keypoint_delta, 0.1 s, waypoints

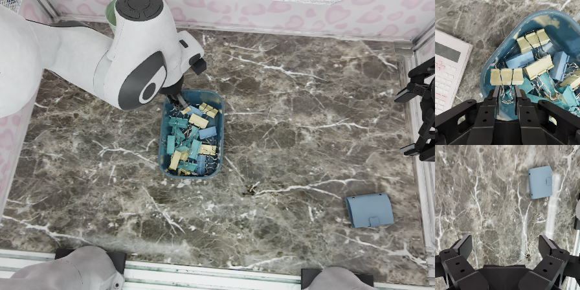R 316 442 163, -1 100 1, -6 1 -100, 85. L -110 662 307, 1 100 -1, 63 -1 -78, 17. Camera 754, 0 96 28, 100 0 0

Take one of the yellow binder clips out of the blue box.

L504454491491501509512501483
